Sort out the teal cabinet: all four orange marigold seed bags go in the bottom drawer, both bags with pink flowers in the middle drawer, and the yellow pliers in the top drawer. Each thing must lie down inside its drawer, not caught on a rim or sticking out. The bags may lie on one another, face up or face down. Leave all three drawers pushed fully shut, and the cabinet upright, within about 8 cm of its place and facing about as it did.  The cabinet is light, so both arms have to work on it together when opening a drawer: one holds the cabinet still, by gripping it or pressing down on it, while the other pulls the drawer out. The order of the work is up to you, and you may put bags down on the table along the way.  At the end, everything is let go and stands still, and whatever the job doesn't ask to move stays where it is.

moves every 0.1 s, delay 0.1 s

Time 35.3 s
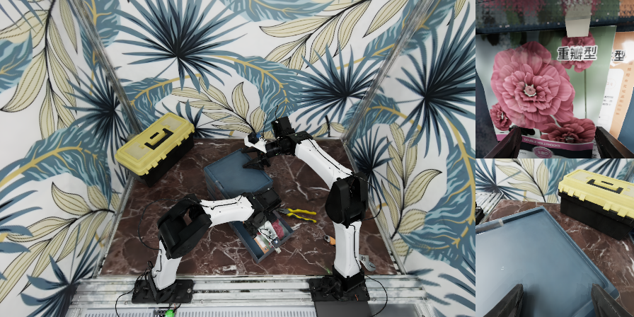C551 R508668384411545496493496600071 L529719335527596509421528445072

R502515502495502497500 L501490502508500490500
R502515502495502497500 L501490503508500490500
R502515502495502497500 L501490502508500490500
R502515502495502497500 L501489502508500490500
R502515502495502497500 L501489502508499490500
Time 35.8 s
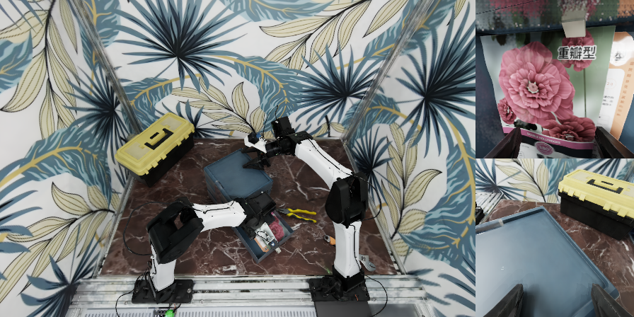C551 R508668384411545496493496600071 L529718335537592516425539447072

R502515502495502497500 L500489503508499490500
R502515502495502497500 L500488503508499490500
R502515502495501497500 L500488503508499489500
R502515502495502497500 L500488502509499489500
R502515502495502497500 L500487502509499489500
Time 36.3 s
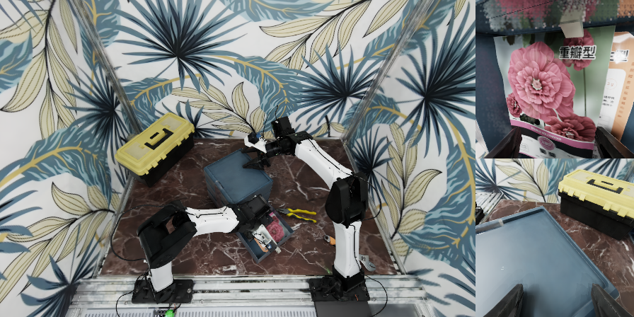C551 R508668384411545496493496600071 L529717335546586522430550450072

R502515502495502497500 L500486502510499489494
R502515502495502497500 L500486503511498489494
R502515502495502497500 L501484503512497488492
R502515502495501497500 L502482504514497487495
R502515502495501497500 L502479505514496486492
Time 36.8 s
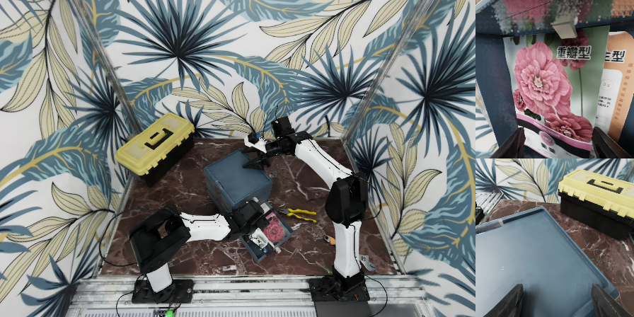C551 R508668384411545496493496600071 L528716334554579528435561454065

R502515502495502497500 L503477506515496485495
R502515502495502497500 L502474506515496485490
R502515502495502497500 L502471505514496484492
R502515502495502497500 L501472505513496485483
R502515502495502497500 L501474505512496485487
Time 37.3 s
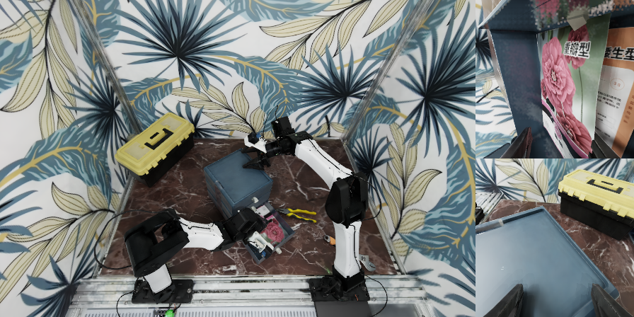C551 R508668384411545496493496600071 L529713334565564541447577464047

R502515502495501497500 L501480505509496490481
R502515502495502497500 L501486506506496495488
R502515502495502497500 L502492506502496500484
R502515502495502497500 L501496506499496504490
R502515502495501497500 L502496506498496504494
